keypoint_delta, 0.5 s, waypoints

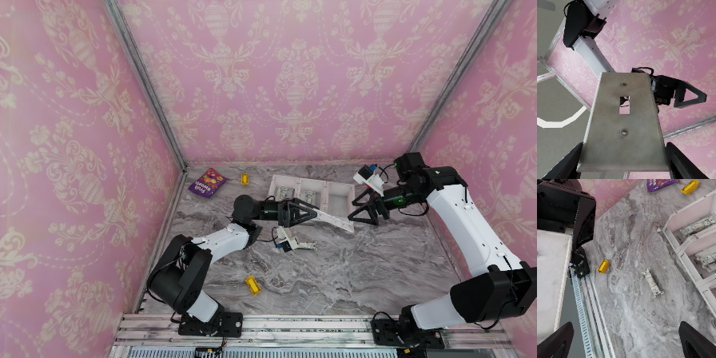R 239 597 390, -80 60 8, 41 43 80, 92. L 108 554 356, 96 -20 -19, 27 71 65, 70. Camera 897, -2 76 65, 100 3 0

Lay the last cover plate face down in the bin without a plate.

R510457438474412522462469498 L501499501495481489507513518
